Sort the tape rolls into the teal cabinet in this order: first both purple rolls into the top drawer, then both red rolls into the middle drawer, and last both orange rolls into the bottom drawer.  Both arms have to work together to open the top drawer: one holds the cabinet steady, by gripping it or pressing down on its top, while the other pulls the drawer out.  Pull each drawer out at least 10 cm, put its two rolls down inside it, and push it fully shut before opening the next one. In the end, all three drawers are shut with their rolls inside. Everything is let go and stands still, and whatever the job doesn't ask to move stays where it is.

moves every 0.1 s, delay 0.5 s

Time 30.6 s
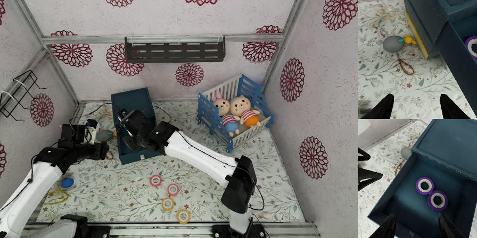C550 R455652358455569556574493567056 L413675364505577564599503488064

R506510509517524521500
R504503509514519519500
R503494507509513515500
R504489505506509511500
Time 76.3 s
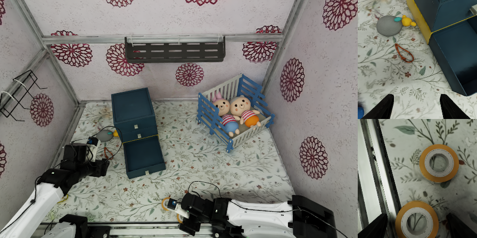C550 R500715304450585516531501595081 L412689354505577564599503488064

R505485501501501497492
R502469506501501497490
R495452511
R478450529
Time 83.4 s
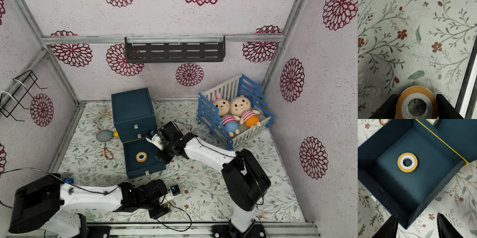C550 R479692365454582534557498582051 L488713319548585521536503407053

R512472517514510512500 L479483563504512489490
R506473515511506509500 L481486562504513489490
R503475512509504506500 L487485554505512489490
R503480508507503504500 L490484546506512489490
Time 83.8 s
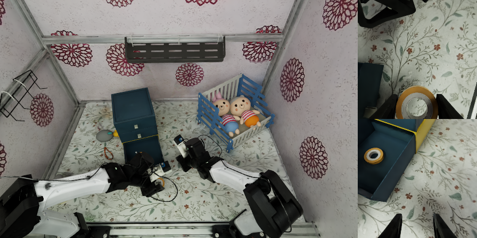C550 R501696365456567560580499561043 L479700338552582525541502409053

R503483506506503503500 L496485531505510490490
R503484506506503503500 L498485523504508492490
R503487505505502502500 L502486512503506493490
R503493504503501501500 L504486507503505495490
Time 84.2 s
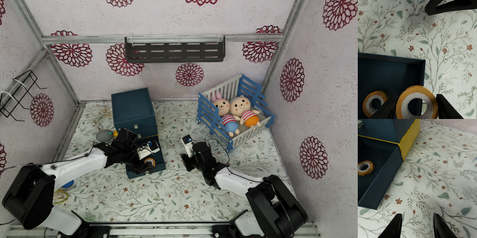C550 R505694367456558569585501553043 L468699360557578524539500408053

R502498502 L505487504502503496490
L504488504502502496490
L504488505502502496490
L504488505502501496490
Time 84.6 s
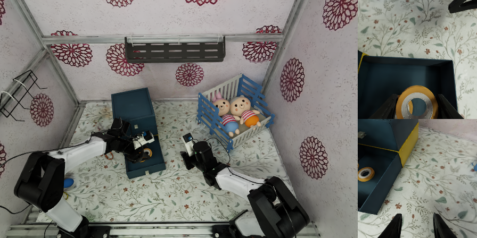C550 R505691368456554572586501552043 L464698370563574523533501406053

L503490505501501497490
L501494503
L500497501
hold
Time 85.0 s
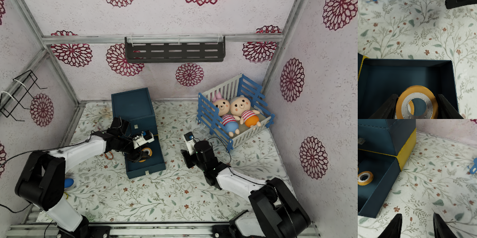C550 R506689369456552574586501550043 L464698370565573522531501405053

hold
hold
hold
hold
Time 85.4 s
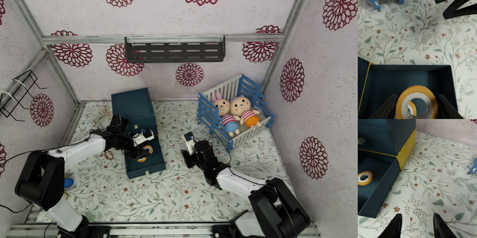C550 R506689369456552574586501550043 L465695372567571522530502405053

L500509502
L501517504
L504529505501500499490
L506536505
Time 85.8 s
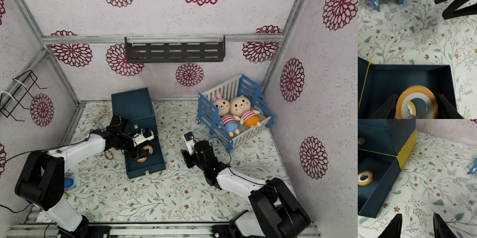C550 R506689369456552574586501550043 L465695371567571522530501404053

L508539503
L511537504
L510530503
L508527502
L507518502
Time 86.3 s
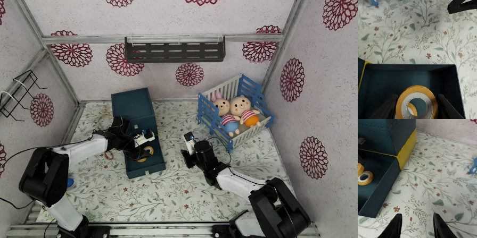C550 R506689369456552574586501551043 L466700373567571521530500404053

L507514501
R496502493500501501500 L504511500
R492504486501502501500 L502509498
R483507471503505502500 L501507497
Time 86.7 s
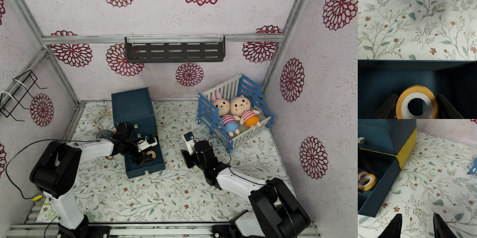C550 R506689369456552574586501551043 L467711374568571521529500404053

R474505462506508504500 L501506496
R467503454509512506500 L501506496499499501514
R466502453511517508500 L501506496499499501512
R462505459512520510500 L498497496499499501508
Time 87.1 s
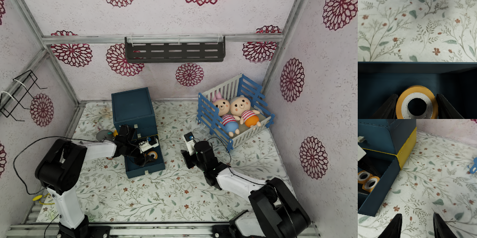C550 R506690368457553573586500551043 L469714375569569522529502404053

R460511467512523510500 L495487496
R456512486512525511500 L489467497
R446505502513525515500 L484448496
R449499515513522517500 L480434497502498500500
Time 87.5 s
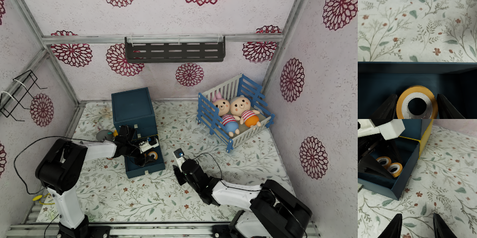C550 R494696351456552573585497553043 L469714375569569522529502404059

R457500518511518515500 L475431498502497500500
R473499517508514511500 L463446492499485501500
R480498513506511509500 L454460486496474502500
R490496508505508506500 L445470483495464503500
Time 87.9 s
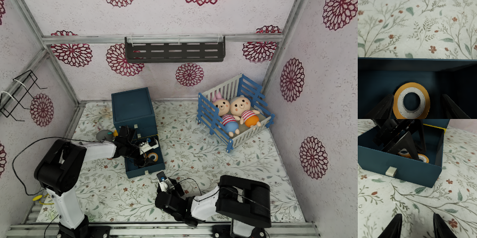C550 R478706337464546581589490545043 L468713372568571520530499404064

R496496505504506505500 L439475486494457504500
R500497503503504503500 L436477490494453504500
R500498502502504503500 L434478492494451504500
R500499502501503502500 L433480491494451505500
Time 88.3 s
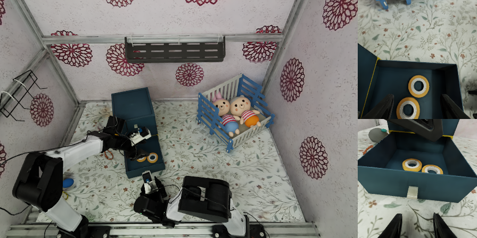C550 R464709341472536589595496531043 L461693373567569529537502407064

R501500502501503502500 L433481489494451505500
R500500501501503501500 L438485489494456504500
L443486489494460504500
L455487492496469504500
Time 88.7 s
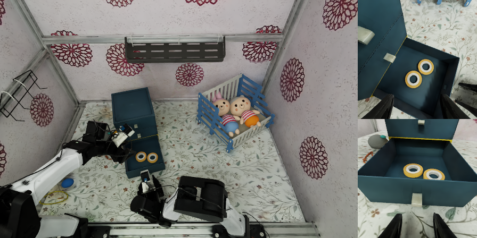C550 R462708342474533591596498529043 L444684369551571549569501428064

L465485495499476503500
R501502499 L476485497501484503500
R500502499 L483486498502489502500
R500502499 L488486500503493502500
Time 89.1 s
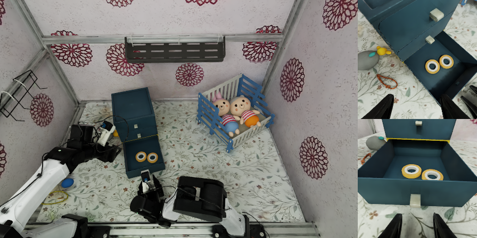C550 R463708343475532592597499526043 L425679366524575562593500463064

L490486501503495502500
L491486501504496502500
L491486501504496502500
L493488501504497502500
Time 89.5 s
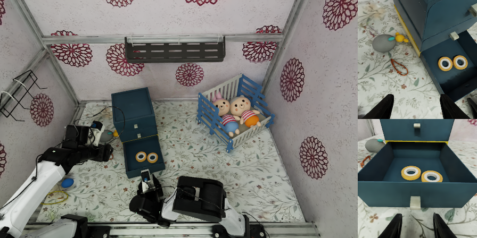C550 R462708343476531592597500525043 L417678364511578561598500482064

L495493501502498501500
L497497501
hold
hold
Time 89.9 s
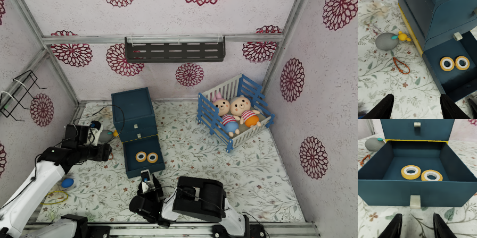C550 R463708343476531592597499525043 L416677364508578562599501485064

hold
hold
R498500506
R496500513
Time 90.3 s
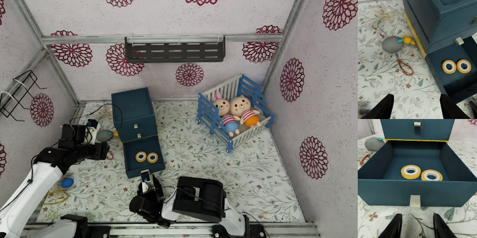C550 R463708343476531592597499525043 L414674364506577564599503488064

R493499520500499501500
R491498526
R488497537
R484496545
R481496554500497501500
R480495559500496501500
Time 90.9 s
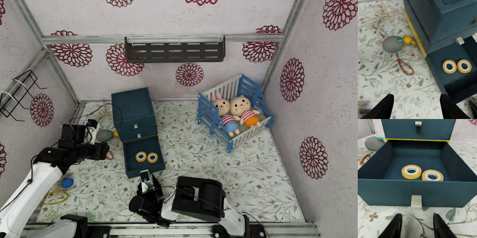C550 R462709344477531592597499525043 L414674364506577564599503488064

R479495561500496501500
R479495560500496501500
R480495554500496501500
R482496548500496500500
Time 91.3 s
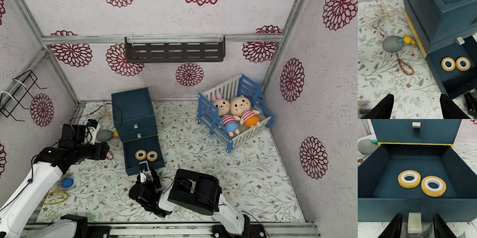C550 R459709355478532592597499523043 L414675364506577564599503488064

R487498535500496499500
R490499525500496499500
R494500517499496499500
R495500514499497499500
